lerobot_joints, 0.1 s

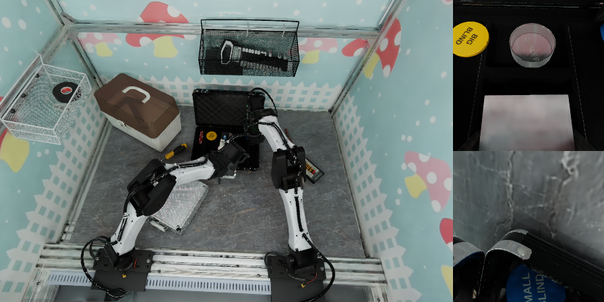R joints 16 147 132 -57 -2 86, 543 -150 31, 29 10 -95, -90 -31 -30, 57. L joints -48 129 91 -17 -29 -36, 428 -36 42, 70 -3 -72, -3 -100 2, 69. Camera -108 -49 945, 53 1 -85, 4 -100 2
{"right_j1.pos": 15.8, "right_j2.pos": 146.8, "right_j3.pos": 131.8, "right_j4.pos": -57.1, "right_j5.pos": -2.0, "right_j6.pos": 86.1, "right_grip.pos": 58, "left_j1.pos": -47.9, "left_j2.pos": 128.6, "left_j3.pos": 90.9, "left_j4.pos": -17.2, "left_j5.pos": -29.2, "left_j6.pos": -36.3, "left_grip.pos": 71}

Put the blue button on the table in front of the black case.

{"right_j1.pos": 15.5, "right_j2.pos": 147.0, "right_j3.pos": 132.3, "right_j4.pos": -57.5, "right_j5.pos": -1.6, "right_j6.pos": 86.1, "right_grip.pos": 58, "left_j1.pos": -48.1, "left_j2.pos": 128.7, "left_j3.pos": 91.3, "left_j4.pos": -17.9, "left_j5.pos": -29.3, "left_j6.pos": -36.5, "left_grip.pos": 66}
